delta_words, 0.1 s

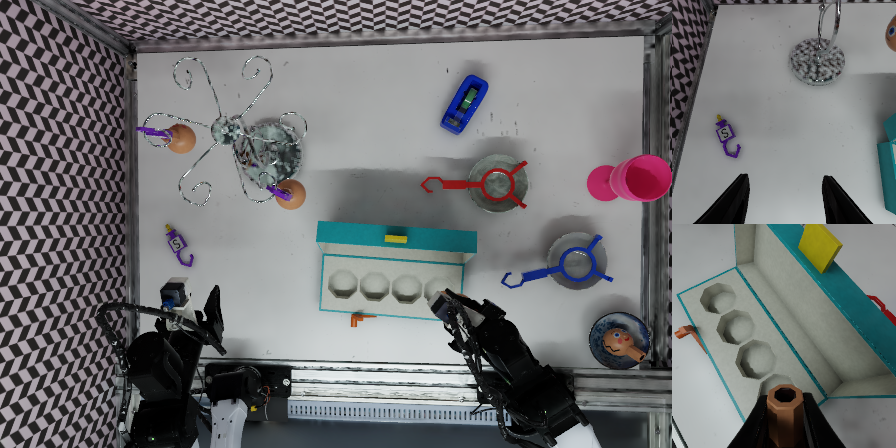R 116 900 -161, -53 72 45, 60 -6 80, 22. L -330 850 -145, -1 71 71, 100 0 0, 48. Camera 1071, -10 99 -2, 100 10 0

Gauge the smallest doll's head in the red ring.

R left 27 down 27 near 7 tipnear 6 ccw 3 tipright 2 close 7 L open 1
